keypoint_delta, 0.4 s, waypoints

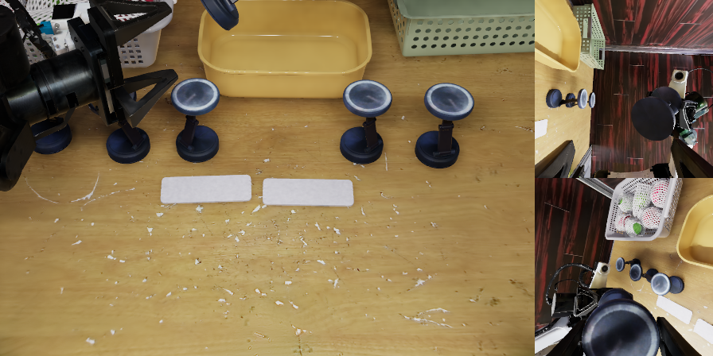R 20 427 641, -83 48 28, 55 79 26, 61. L -110 511 595, 86 2 52, -1 -100 4, 86. Camera 726, 0 78 63, 100 0 0

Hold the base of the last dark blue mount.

R474532500567610498538520489 L497496501499495503497504504
